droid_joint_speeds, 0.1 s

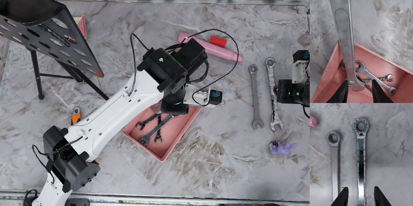R joints -15 100 66 -33 -6 -13, 387 -391 68, 41 0 -91, 0 -100 -1, 38. L joints -45 135 132 -79 15 50, 317 -66 112, -8 -28 -96, -99 12 5, 39. Camera 149 0 755, 26 2 -97, 3 -100 -1

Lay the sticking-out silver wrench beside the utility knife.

[0.00, 0.00, 0.00, 0.00, 0.00, 0.00, 0.59, 0.06, 0.20, -0.07, 0.13, -0.07, 0.09, 0.64]
